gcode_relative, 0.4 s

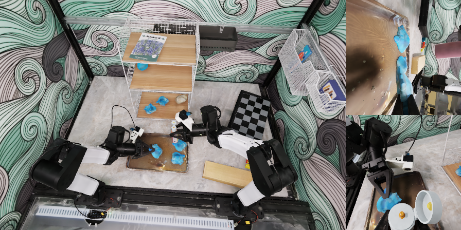R 271 -2 158, 3 95 -32, 97 -10 -21, 27. L 213 94 71, 17 -92 -37, -2 -37 93, 5. Camera -132 -21 894, 56 3 -83, 6 -100 1

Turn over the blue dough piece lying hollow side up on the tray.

T1 G91 G1 X0.0 Y0.0 Z0.0 A0.0 B0.0 C0.0 S0.0
T2 G91 G1 X-9.4 Y-4.8 Z-21.8 A-2.6 B3.3 C-3.4 S26.4
